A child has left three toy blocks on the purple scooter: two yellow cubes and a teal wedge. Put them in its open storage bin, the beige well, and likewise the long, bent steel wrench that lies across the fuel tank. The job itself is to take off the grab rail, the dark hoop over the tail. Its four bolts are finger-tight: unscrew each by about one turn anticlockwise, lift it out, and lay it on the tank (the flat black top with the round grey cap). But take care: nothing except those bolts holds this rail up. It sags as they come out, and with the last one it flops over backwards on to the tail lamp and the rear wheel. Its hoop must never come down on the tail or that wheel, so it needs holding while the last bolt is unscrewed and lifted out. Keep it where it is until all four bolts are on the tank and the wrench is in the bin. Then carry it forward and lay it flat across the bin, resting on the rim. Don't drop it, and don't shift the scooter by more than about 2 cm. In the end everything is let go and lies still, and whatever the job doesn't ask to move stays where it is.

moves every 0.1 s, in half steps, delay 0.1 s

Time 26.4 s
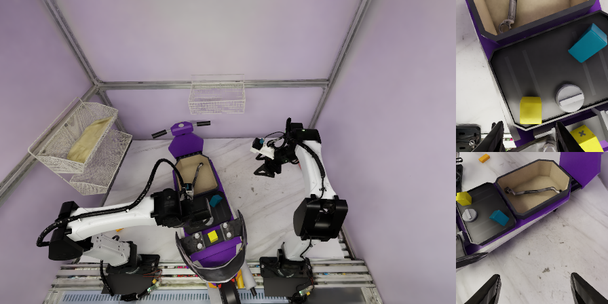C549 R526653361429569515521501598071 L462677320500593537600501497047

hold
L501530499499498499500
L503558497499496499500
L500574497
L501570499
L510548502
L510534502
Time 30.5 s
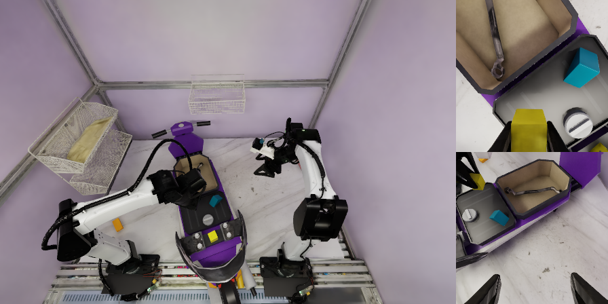C549 R526653361429569515521501598071 L462678341511595531591503459029

L548488655504590490490
L547492660504582490490
L547498660509570489490
L544500660510560488490
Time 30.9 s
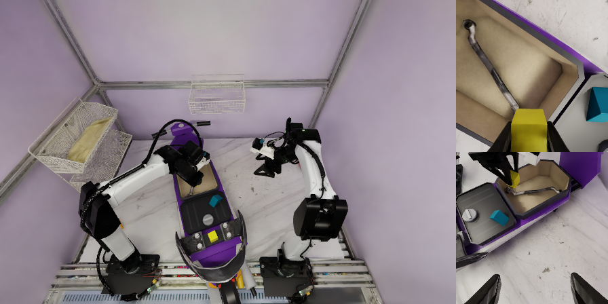C549 R526653361429569515521501598071 L466680368520595523573501432029

L539512634514544486490
L540522614519530485490
L530550563514522486490
L526564539513516488490
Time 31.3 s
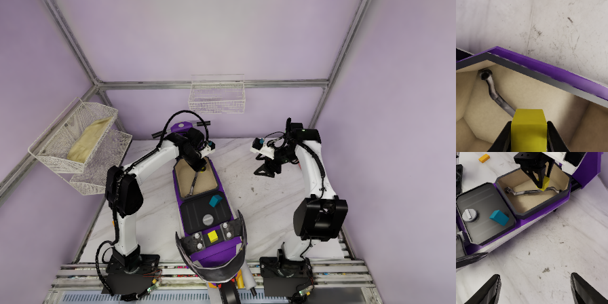C549 R526653361429569515521501598071 L468687385524594522563502423029

L522570523510512488490
L522566520509508489490
L521548522509508489490
L517542517506506492490
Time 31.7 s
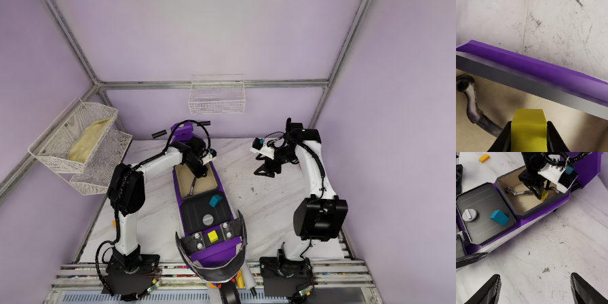C549 R526653361429569515521501598071 L468700384525595520561501421029

L517524515504506490490
L517508517506506492490
L518498519507506490490
L517494517507506490490
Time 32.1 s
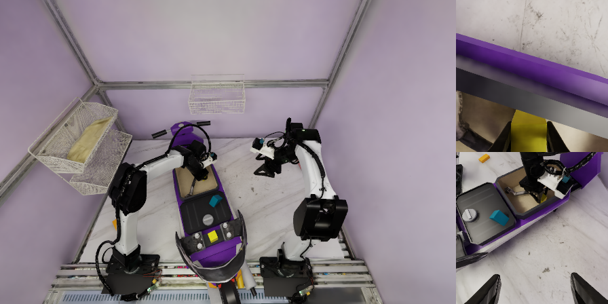C549 R526653361429569515521501598071 L468704383525595520561501421029

L515496516506506492514
L514496514504506490514
L512496513504504493511
L507498510503502494500
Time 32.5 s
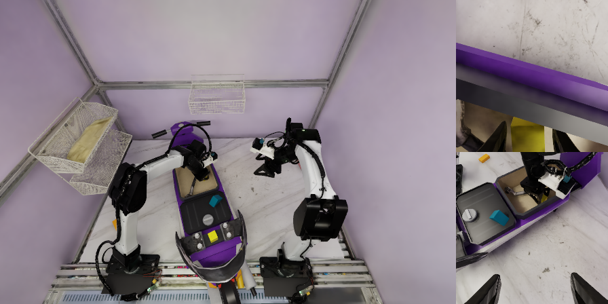C549 R526653361429569515521501598071 L469704385528594521560500420041

L504498507
L501498504
hold
hold
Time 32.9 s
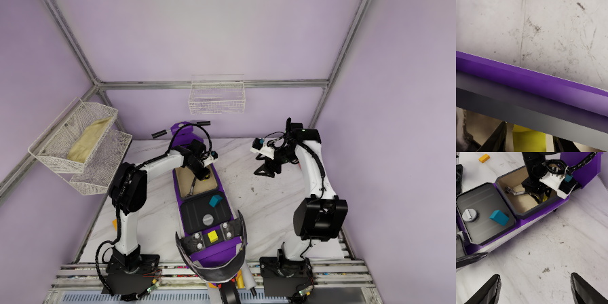C549 R526653361429569515521501598071 L470704385529593521559500419042

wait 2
L492486486493500504500
L482474470486500508500
L484426468486500508500
L489382471491500505500
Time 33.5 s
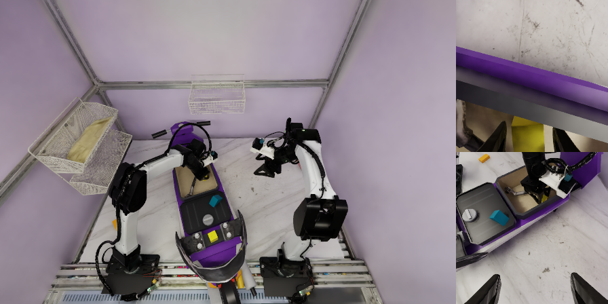C549 R526653361429569515521501598071 L469701384527595518559499419042

L502362479501498499500
L509364478507496496500
L512402434506494497500
L520426396506494497500
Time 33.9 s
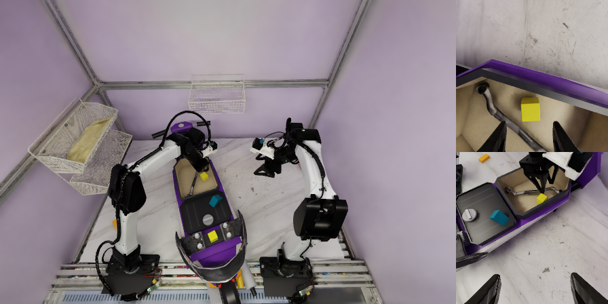C549 R526653361429569515521501598071 L471684385529593521560500420042

L519450352
L520464341503496500500
L518474345504494499500
L519478352506490497500
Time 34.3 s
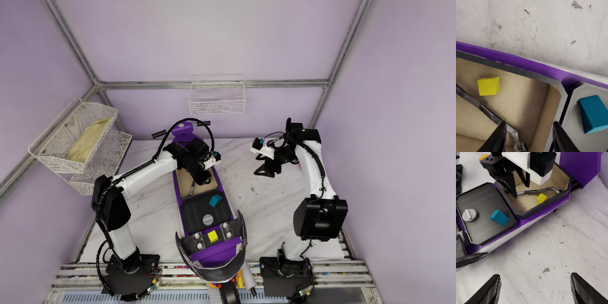C549 R526653361429569515521501598071 L475681358529594518556499417042

L518482353506488497500
L518482353507488496500
L518484356507488496500
L516486358507486496500
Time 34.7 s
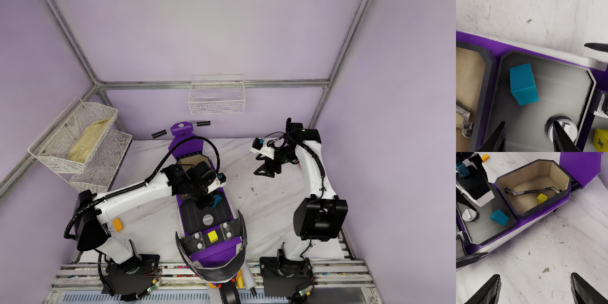C549 R526653361429569515521501598071 L480681331529594517553499415042

L516486369507490496505
L513488380507494496505
L505488415506494497500
L499490443507494499500
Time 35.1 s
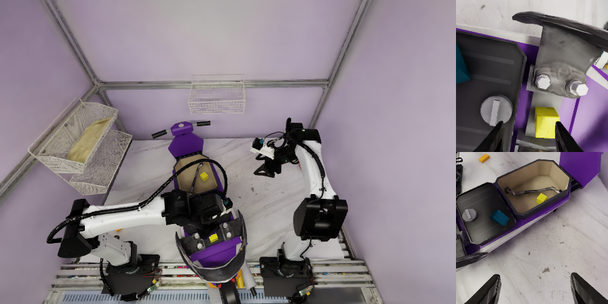C549 R526653361429569515521501598071 L486680307531594515547499412046

L491488479507492499500
L486488500507490499500
L484490507507490499500
L484490507506492500500
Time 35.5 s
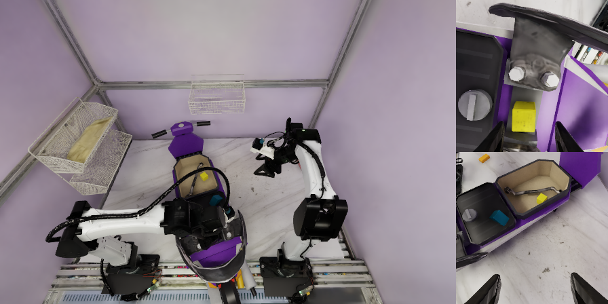C549 R526653361429569515521501598071 L486680305531594516549499413046

L484490507506494500500
L484490507506494500500
L484490504506496500500
L487492501
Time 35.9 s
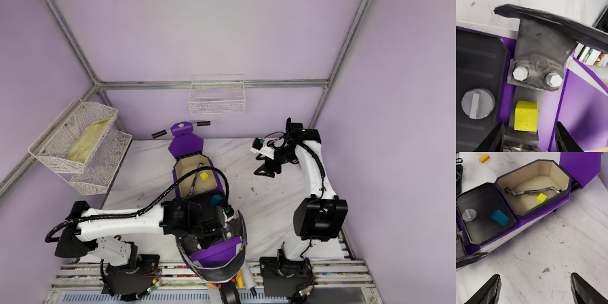C549 R526653361429569515521501598071 L485679305531593518550500414046

L492498500
L497502500
L499504501
hold
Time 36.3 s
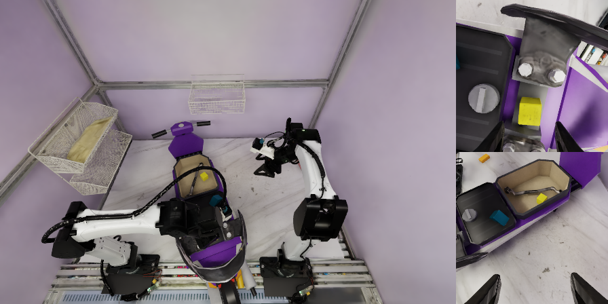C549 R526653361429569515521501598071 L484679305531593520551501414046

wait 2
L499530499500508500500
L497558497500514500500
L500566497499514499500
L516550499500512492500
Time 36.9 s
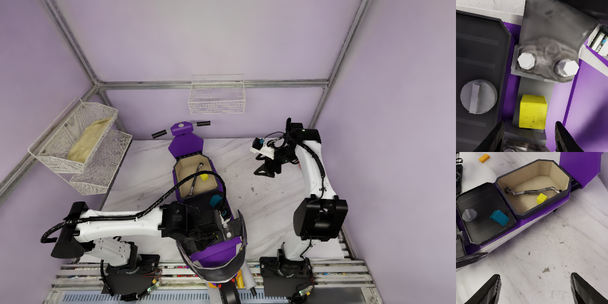C549 R526653361429569515521501598071 L480688305525595518548504412046

L528522501500508486500
L528510501500506486500
L525498501499506487500
L520496500499504490500
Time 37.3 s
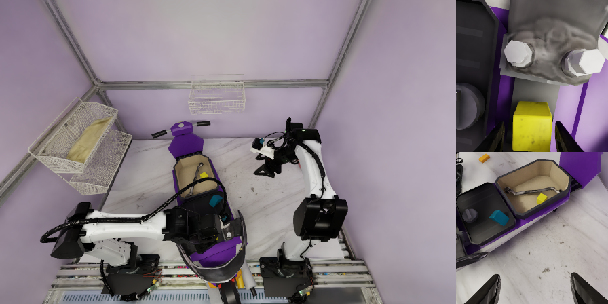C549 R526653361429569515521501598071 L482692305529594519547503412046

L517494500499504493500
L513494499497504494500
L511496500497504494500
L511496500497504494500
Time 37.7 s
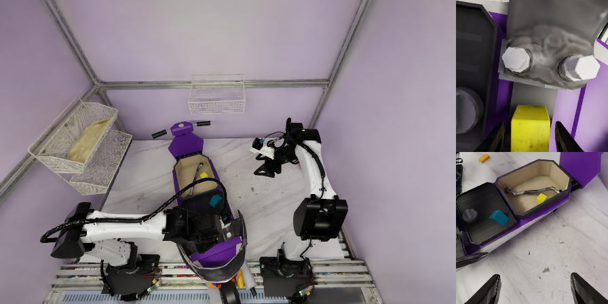C549 R526653361429569515521501598071 L482692305530594518546503411046

L510496499499504496500
L507496499
L504498499
hold
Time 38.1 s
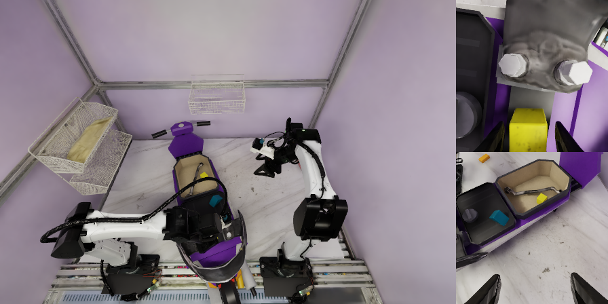C549 R526653361429569515521501598071 L483692305531593517545501411046

hold
hold
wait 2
L500498500500500500469
L501498501500498500469
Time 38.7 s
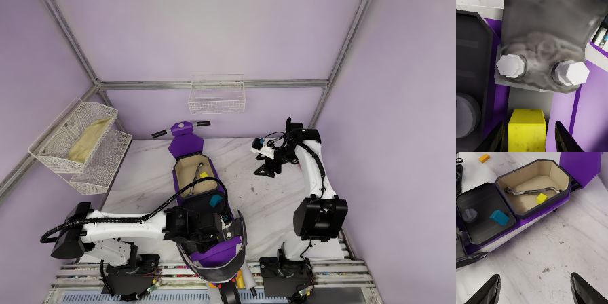C549 R526653361429569515521501598071 L484692305532593517545501411032

L501498501500498500484
L501498501500498500488
L501498501500498500488
L501498501500500500488
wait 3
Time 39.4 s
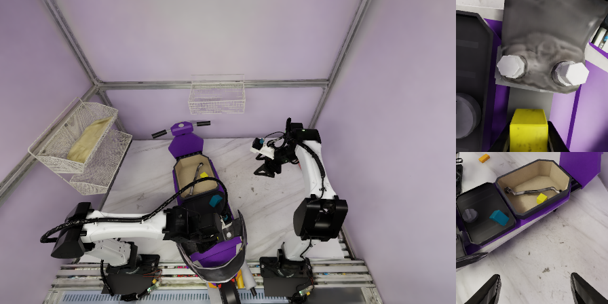C549 R526653361429569515521501598071 L484691305532593517545501411029

hold
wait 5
L482490498497500508490
L463476496497502517490
L473440506498500510490
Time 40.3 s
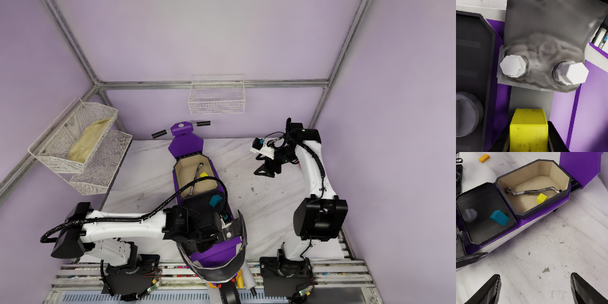C549 R526653361429569515521501598071 L483690305530594517545502411029

L487412518500498500490
L482422550502486496490
L470444576502478496490
L444476606500464500490
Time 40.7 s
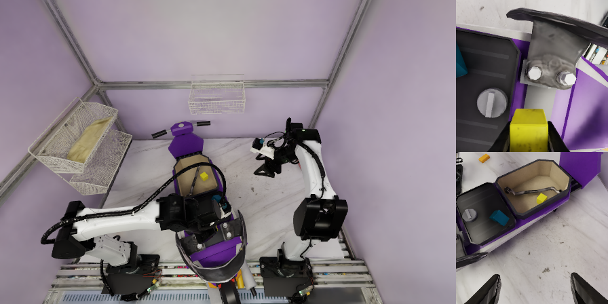C549 R526653361429569515521501598071 L482677313531593520552501415029

L433486624499458501490
L433484633499454499490
L437482634500454497490
L443490634500458497490
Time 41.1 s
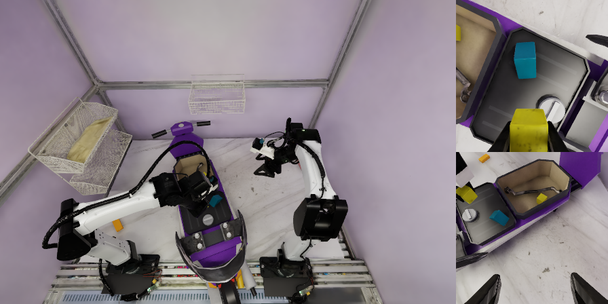C549 R526653361429569515521501598071 L471675336524593528574501433029

L447502636500462500490
L447512636499468501490
L448512637500472500490
L448514637499476499490
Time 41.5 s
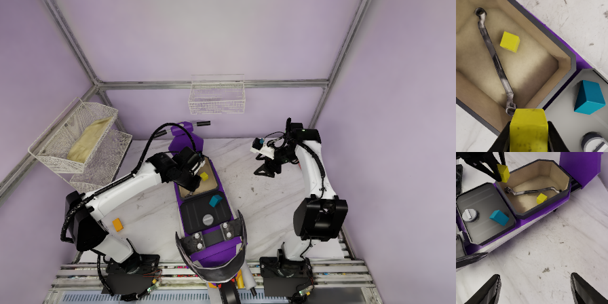C549 R526653361429569515521501598071 L460676360516594532588501453029

L448516640500478497490
L454516640503480497490
L458516639504480496490
L476524622510486493490
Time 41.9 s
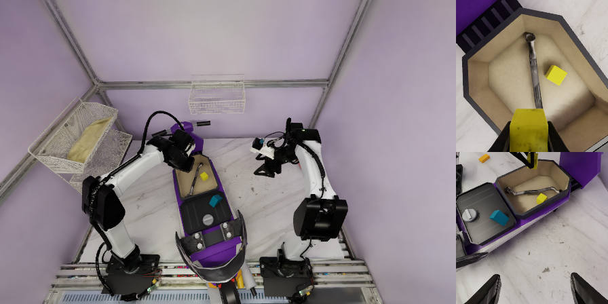C549 R526653361429569515521501598071 L450679384510594533595501469029

L489532604514490492490
L500562558511498495490
L509582530507502496490
L511592509
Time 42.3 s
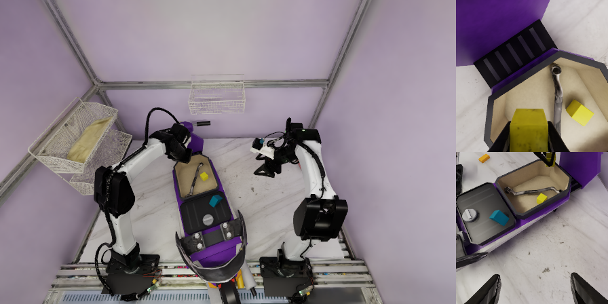C549 R526653361429569515521501598071 L446687395509593537597501475029

L511588506
L510572504501504499490
L508562500500504500490
L507542499
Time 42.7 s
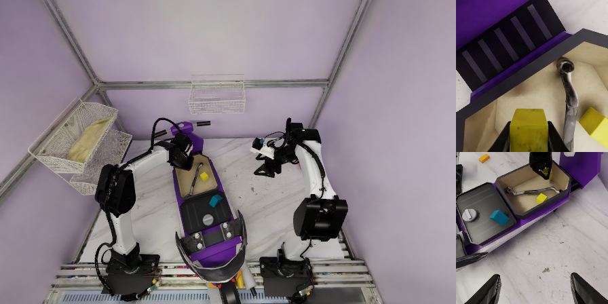C549 R526653361429569515521501598071 L446698394509593535597501474029

L506528497
L507518499
L507516499
L507516496499502499514
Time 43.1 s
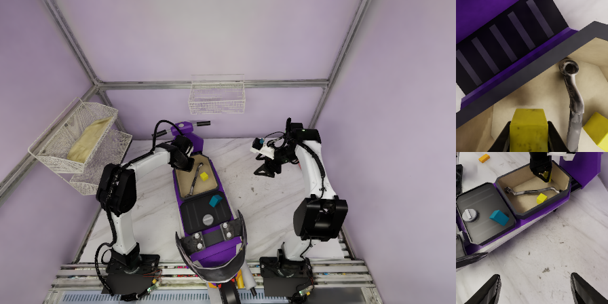C549 R526653361429569515521501598071 L446700394509593536597501474029

L504514496497502500514
L503510497497502500511
L500508497
L500504497
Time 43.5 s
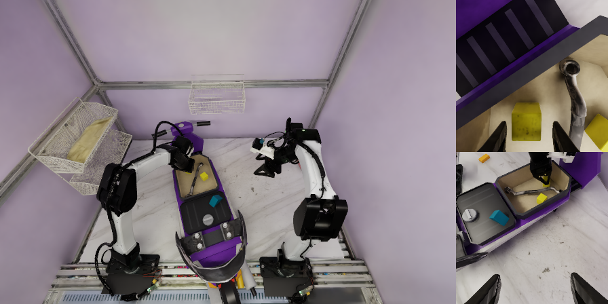C549 R526653361429569515521501598071 L447702394509593535596500473041

hold
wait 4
L493488481493500504500
L485476464486500508500
L485426467489500505500
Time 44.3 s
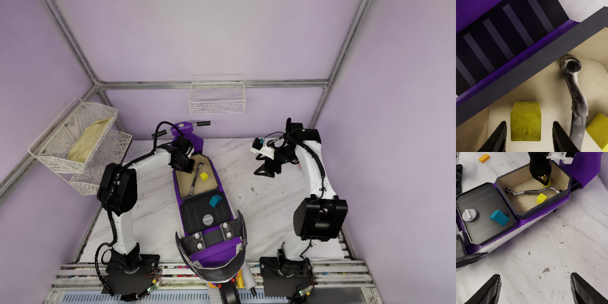C549 R526653361429569515521501598071 L446702393509594532596500473041

L488378476493500504500
L495344489510502496500
L497334489524506491500
L476366434526510489500
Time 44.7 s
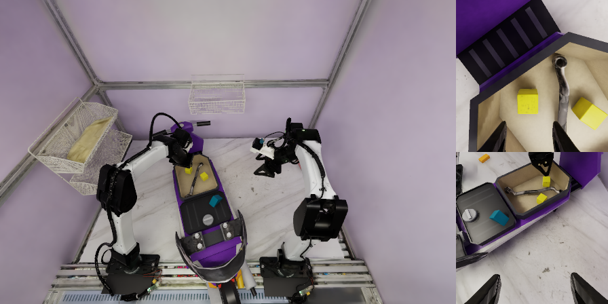C549 R526653361429569515521501598071 L446686392509594533596501472041

L462390396526514489500
L447412360523516489500
L447420357524518488500
R492512494503488492500 L450426360527518488500
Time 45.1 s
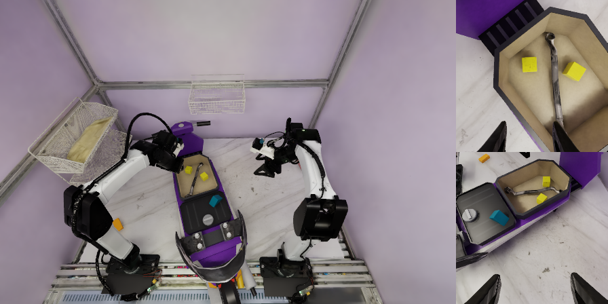C549 R526653361429569515521501598071 L438674371516590540594499465041

R482522490507478485500 L448434359527518488500
R450544473511454473494 L448440356524520488500
R423564463511436465494 L449446350520522489500
R402582452510420458491 L456450349519526488500
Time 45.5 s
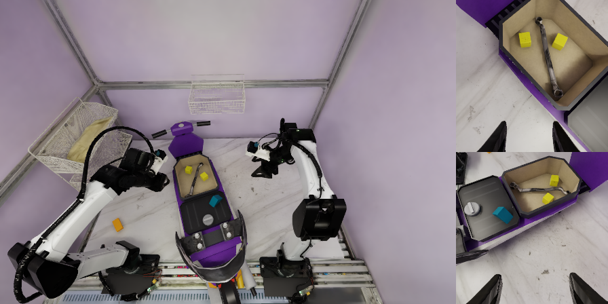C549 R518656357433574506502494600065 L429663349526582551590499457041

R395594451508414454494 L460454345517530486500
R397596452510412452491 L469460363519528488500
R398588454514412454494 L479464382517526489500
R409574460512422461493 L482472423513514493500
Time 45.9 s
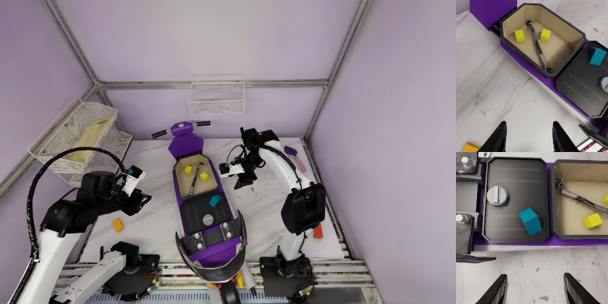C549 R497669348453586481454495589054 L421655328535572559586500449041

R419564464509432466500 L480474458511500495500
R444548476506452475500 L493474479510502496500
R465536484503468480500 L506476483511508497500
R490522490502484484500 L514478486511512497500
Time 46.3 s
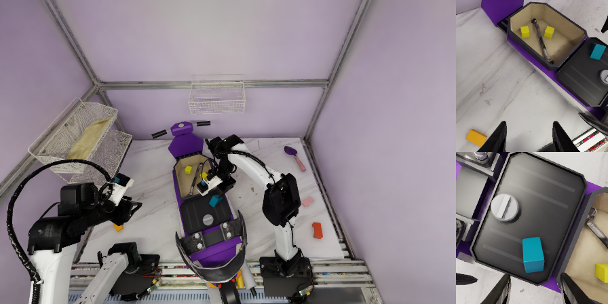C549 R483677343470592473429497571050 L417654324533572561588499453041

R504514496500492489500 L513480490510508496500
R509512497499494490500 L510478490510506496500
R507510496497496491500 L509478492509504497500
R507510496497496491500 L506482494509502497500
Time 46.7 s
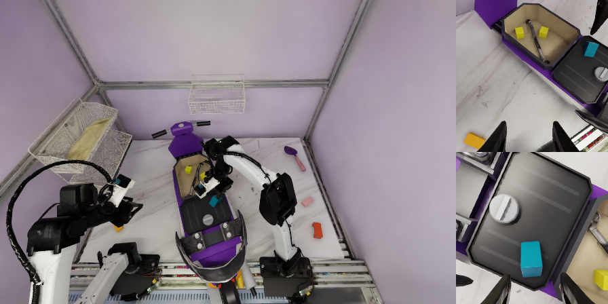C549 R483677343472592474428498569050 L418653323536570561587499450041

R506512497497496491500 L503490497506502500500
R506510497497496494500 L503496500
R503508497
R503502497
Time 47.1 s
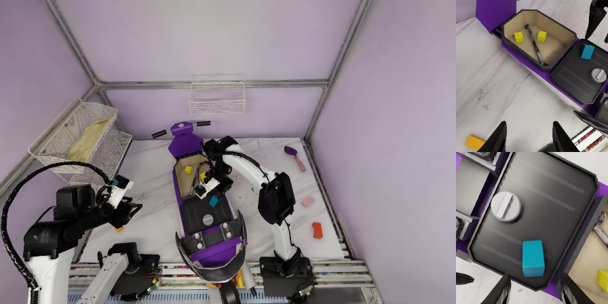C549 R483679343475593473427500568050 L419652322538569562585500448041

L494498506
L493498507
L494498506
L496498504
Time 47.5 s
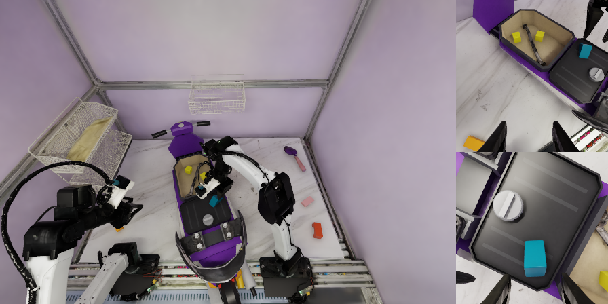C549 R484679343475593472427501568050 L419652322537569562586500449041

L496498504
hold
hold
hold
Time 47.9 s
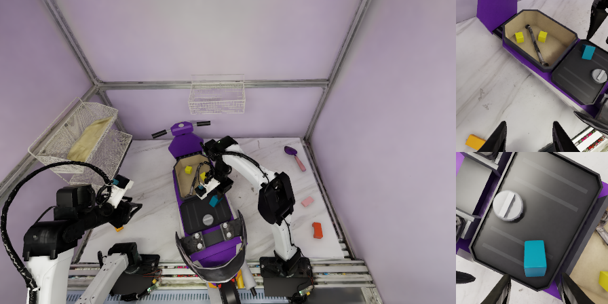C549 R484679343475593472427501568050 L418652323536569563587500450041

hold
R499526501500498500493
R500552503500498500493
R500568503
R496566507 L504500499
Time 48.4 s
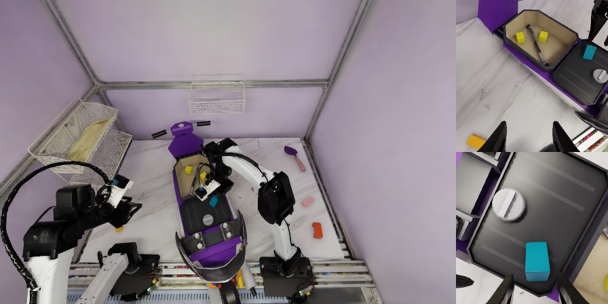C549 R485685341478593470426504567044 L418652323536569563586501450041

R491544511507498504500 L504500499
R494542508
R498540507
R506536500
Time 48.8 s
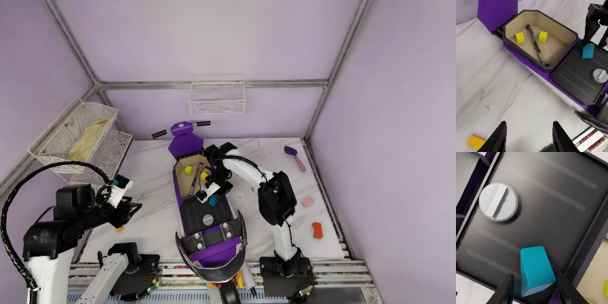C549 R482687344472593474426496567044 L418652323536569563586501450041

R513532493495500491500
R513526493495500491500
R509516495497500494500
R507510496
